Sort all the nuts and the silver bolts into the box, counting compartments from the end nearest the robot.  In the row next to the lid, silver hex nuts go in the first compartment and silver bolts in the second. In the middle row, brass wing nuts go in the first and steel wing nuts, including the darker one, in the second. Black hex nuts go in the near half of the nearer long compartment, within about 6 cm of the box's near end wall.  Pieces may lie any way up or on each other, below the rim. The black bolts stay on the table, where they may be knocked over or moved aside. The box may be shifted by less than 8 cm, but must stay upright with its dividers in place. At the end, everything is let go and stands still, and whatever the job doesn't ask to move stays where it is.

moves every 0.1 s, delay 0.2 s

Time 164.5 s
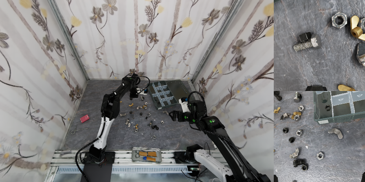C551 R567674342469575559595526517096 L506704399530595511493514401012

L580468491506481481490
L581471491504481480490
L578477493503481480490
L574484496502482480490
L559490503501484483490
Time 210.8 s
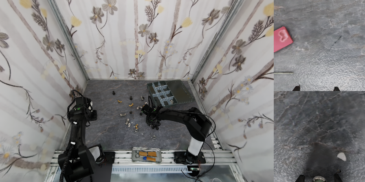C551 R533721346503597522599500486031 L420690345496592538599498515039

R499504502
R500503502
R502502500
R502501499
R502501498
R501501498
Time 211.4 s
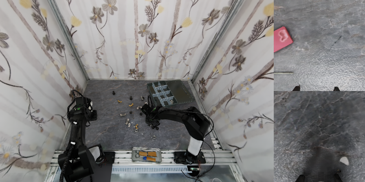C551 R532722347503598522599500485031 L420690345496592538599498515039

hold
hold
hold
hold
R499500500500500501469
R499500500500500501469
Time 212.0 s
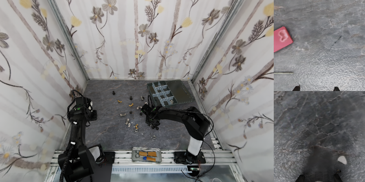C551 R533722347504598521599499485031 L420690345496592538599498515039

R500501499500500500484
R500501499499500500484
R500501499500500500484
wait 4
R500485499503500504490
R500470499506500508490
R503452507509493510490
R504437517512487511490
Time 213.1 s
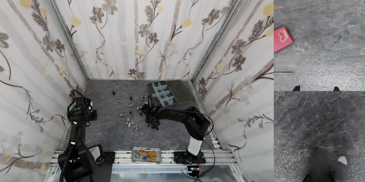C551 R533722347504598521599500485017 L420690345496592538599498515039

R513440538511472505490
R521448552508458497490
R522462561507447492490
R520473561506439489490
R518490554504434487490
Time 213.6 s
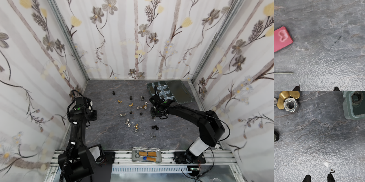C551 R539702360490594532599508508017 L420690345496592538599498515039

R517498551504432487490
R516499550506432489490
R515497550509432492490
R513496549512432494490
R513497548514433495490
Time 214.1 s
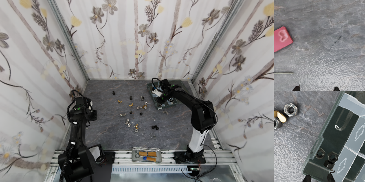C551 R552699388482595525565492575017 L420690345496592538599498515039

R511498544516436496490
R510498540517440497490
R505497528515451498490
R501496519512461500490
R496495507508474501490
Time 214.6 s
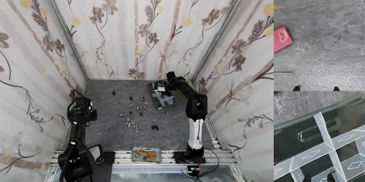C551 R559701407473593525507476597017 L420690345496592538599498515039

R493494501504484502490
R493495498502491503490
R493495499501495503490
R494495499501496503490
R494495500500497503490
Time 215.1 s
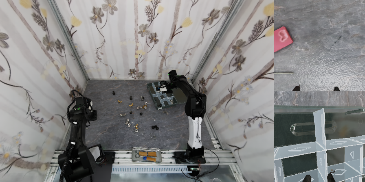C551 R560701410468592525482469593017 L420690345496592538599498515039

R495495500500498503490
R497496500
hold
hold
hold
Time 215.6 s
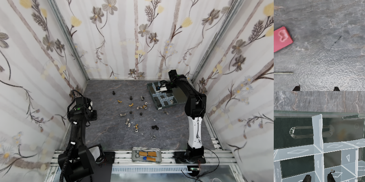C551 R559699411465590524480467592017 L420690345496592538599498515039

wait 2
R502514501498501499490
R503526501495501499490
R503539501492501498490
R502546501491500498490
R502538502493500499490
R502527502496500499490
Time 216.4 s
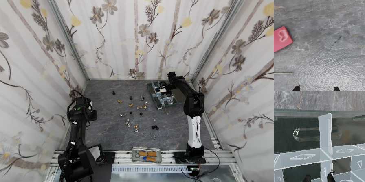C551 R559710410465592517480475595017 L420690345496592538599498515039

R502511503
R501501504
R501497504502500500514
R501497504502500500508
R501497504501500500506
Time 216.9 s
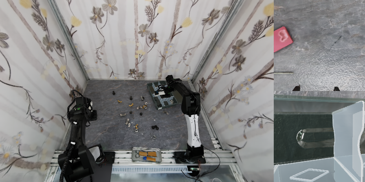C551 R559717409466593512480480596017 L420690345496592538599498515039

R501497503
R501499502
R501503498
R500504497
R500504497
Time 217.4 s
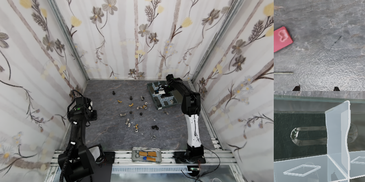C551 R559716411466593514480478595025 L420690345496592538599498515039

R500503497
R500502498
R500502498
hold
hold
hold
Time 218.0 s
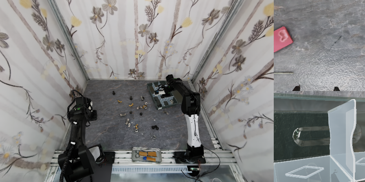C551 R559717410466593513480479596025 L420690345496592538599498515039

hold
R500484500503500500500
R500469500506500501500
R499451499510501501515
R499433499513502502515
R492431498509513503508
R484440497503523504500
R477464489492537504500
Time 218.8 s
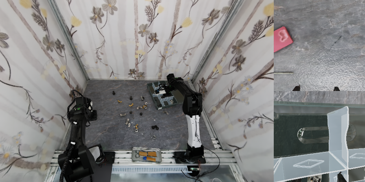C551 R559706410465592519482474595039 L420690345496592538599498515039

R470482484484546504500
R467488482481553504500
R470487483481558503500
R473486486483562503500
R474488488485563502500
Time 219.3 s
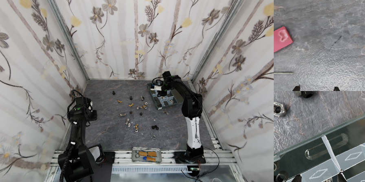C551 R548702403470594516530493595039 L420690345496592538599498515039

R474494487486564501500
R473498487487565500500
R472504487488566500500
R472510487489566499500
R475515488491564498500
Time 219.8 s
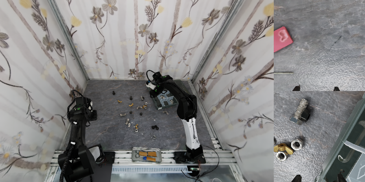C551 R537700397479597515581508558039 L420690345496592538599498515039

R476516490494561497500
R483513494497551497500
R489509498499541497500
R496502502502527498500
R500497505504517498500
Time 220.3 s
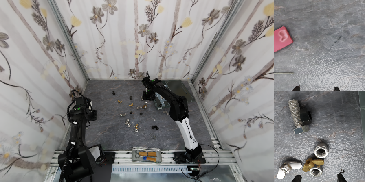C551 R525708390491599510599510494039 L420690345496592538599498515039

R502495506504510498500
R501495505504505498500
R501494505505503498500
R500494506505502498500
R499495505504501498500
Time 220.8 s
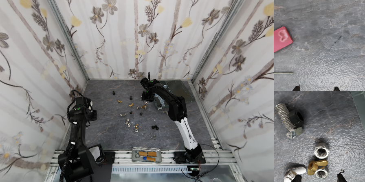C551 R525709390494599509597509476039 L420690345496592538599498515039

R498495504504500499500
R498495504
R498496503
R499496502
R499497501
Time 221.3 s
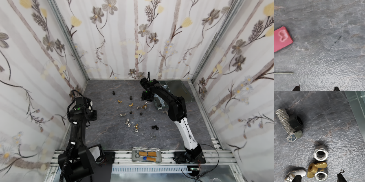C551 R525709391496599512597507475039 L420690345496592538599498515039

R499497501
R499497500
R500497500
R500497500
R500497500
R500497499
R500497499
R500497500
R500498499
R500498499
R500510500498501499500
R501522500496501498500
R501532501495501497500
R501541502493500496500
R501546502493501496500
R502546501492501496500
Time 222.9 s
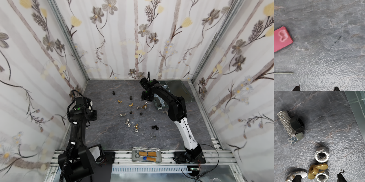C551 R525709391496599513597507475039 L420690345496592538599498515039

R504535499493501496500
R503525500495501497500
R503520498496500498500
R505519497496501498500
R505520496495501498500
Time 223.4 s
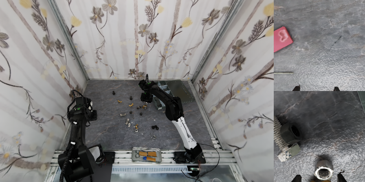C551 R524717393498599510597504475039 L420690345496592538599498515039

R505520496495501498500
R504519496495500498500
R503516496496500498500
R502510497497500499500
R501502498
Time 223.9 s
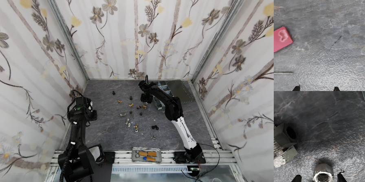C551 R524720392499600508597503475039 L420690345496592538599498515039

R501498499
R501498499
R501498500
hold
hold
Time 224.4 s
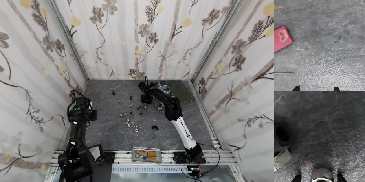C551 R524722391500600506597502475039 L420690345496592538599498515039

R500498501
R500498501
R500498501
R500498501
R500498501501500500461
R500498501501500500461
R500498501501500500476
R500499501501500500476
R500499501500500500476
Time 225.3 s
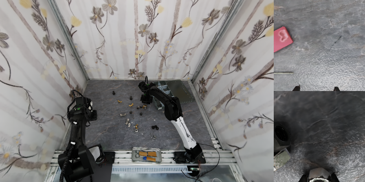C551 R525722391500600506597501475025 L420690345496592538599498515039

R500485501503500501490
R499472501505500503490
R503452501508496504490
R506433503511492506490
R509433506513487507490
R513443506511483506490
R519463505509476503490
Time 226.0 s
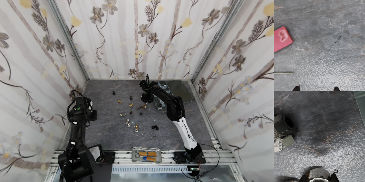C551 R526713390498599510597505478025 L420690345496592538599498515039

R523477505508469500490
R530484505509458498490
R535482508512450498490
R537480511515444498490
R537480513517441498490
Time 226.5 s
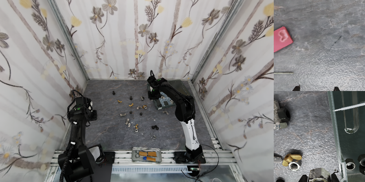C551 R538703390494599514599505509025 L420690345496592538599498515039

R535484513519440497490
R534489513520439495490
R534491512521439494490
R534490514523439493490
R534488514524439491490
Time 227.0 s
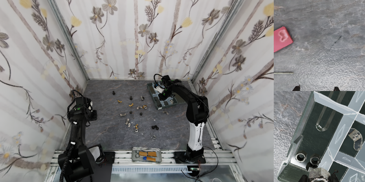C551 R558702392488597519574496567025 L420690345496592538599498515039

R534488515525439490490
R531488514525443489490
R528489513525447489490
R518488511521457491490
R510487511518465493490
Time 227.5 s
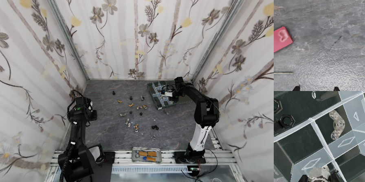C551 R577703394483595528516475595025 L420690345496592538599498515039

R500486510514476496490
R495488507510484499490
R493488505507491501490
R494488505506494502490
R494489504505496502490
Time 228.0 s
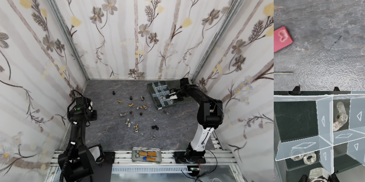C551 R582703395481592534482463591025 L420690345496592538599498515039

R495489504505497502490
R496490503504498502490
R497493502503499502490
R498498501
hold
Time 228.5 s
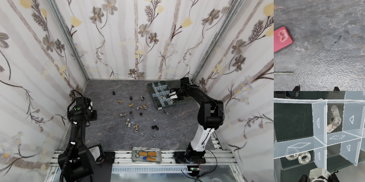C551 R581700396479590537479459589025 L420690345496592538599498515039

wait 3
R501513500496500500490
R501525501494500499490
R501537501491500499490
R501548501488500500490
R501546501488500500490
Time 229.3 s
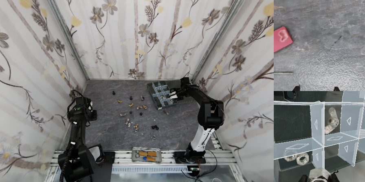C551 R581701397478590537479459589025 L420690345496592538599498515039

R501536502491500500490
R501519504495500500490
R500509505
R500506504498500500514
R500508503498500500508
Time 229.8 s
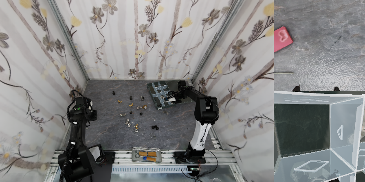C551 R581714395478594527479469593025 L420690345496592538599498515039

R500509501497500500506
R500509501
R500509500
R500507498
R500504497
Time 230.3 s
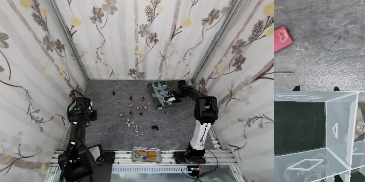C551 R581714397478594527479468593032 L420690345496592538599498515039

hold
hold
hold
hold
hold
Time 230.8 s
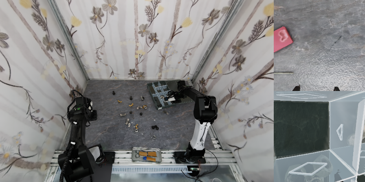C551 R581715396478594525479470593032 L420690345496592538599498515039

hold
R500486500504500500500
R500472501507500500500
R500454500512500500500
R499436500516501500500
R487441495511507502500
R475456491503513505500
R454482483489526508500
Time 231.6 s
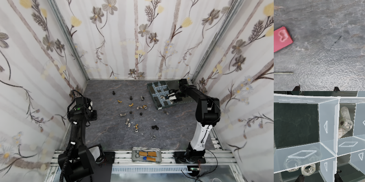C551 R581705397478592534480462590032 L420690345496592538599498515039

R436495477480536511500
R426498476477546510500
R427505474474552508500
R431515473473558504500
R433519472474561501500
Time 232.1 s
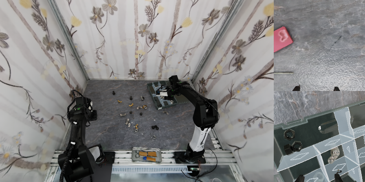C551 R557696392476593528511474596032 L420690345496592538599498515039

R439521473479560498500
R444522475483557495500
R462519481488547494500
R476516488492538494500
R494509493496526495500
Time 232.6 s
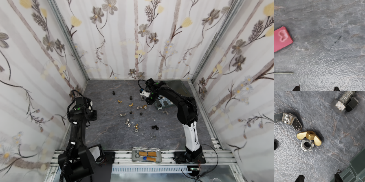C551 R524705382488599510569501573032 L420690345496592538599498515039

R503502499499517496500
R505498501501510497500
R503498502502505497500
R502499502502503497500
R502499503502502498500
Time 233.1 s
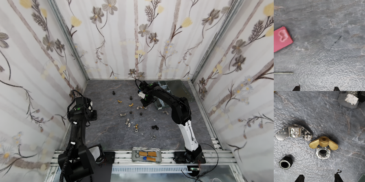C551 R522708379492599507582503558032 L420690345496592538599498515039

R502499502502502498500
R501500502
hold
hold
hold
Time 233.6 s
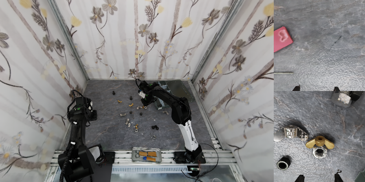C551 R523707380494600508584500555032 L420690345496592538599498515039

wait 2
R500514499497499499500
R500526499495499498500
R500535499493499497500
R500537500493499496500
R499529501495499498500
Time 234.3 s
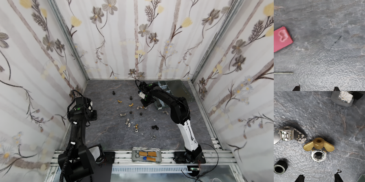C551 R523712380497600505584500555032 L420690345496592538599498515039

R499520500496499499500
R499509500
R498502500
R498499499
R498499499
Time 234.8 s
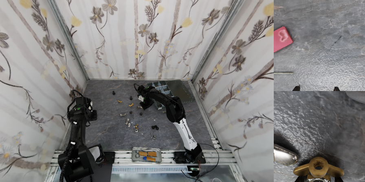C551 R524723380501600499584499555032 L420690345496592538599498515039

hold
hold
R499501498
R499501498
hold
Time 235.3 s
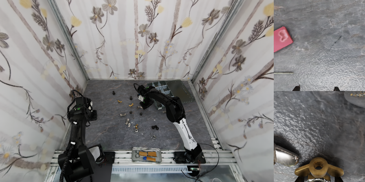C551 R523722380501600500584500555032 L420690345496592538599498515039

hold
hold
hold
hold
R501501499500500500468
